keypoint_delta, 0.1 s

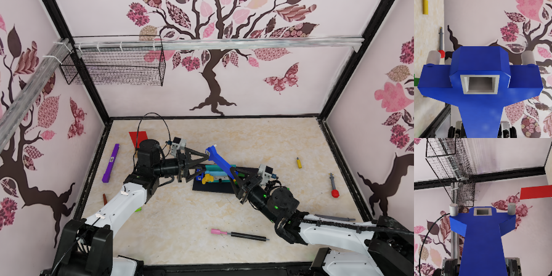R 83 663 396, -68 -5 74, -12 99 -4, 30. L -15 648 427, 96 14 23, 14 -99 4, 61. Camera 894, 0 77 64, 100 0 0

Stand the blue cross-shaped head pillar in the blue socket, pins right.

R500500500496530499504470501 L527504511498492506499501504
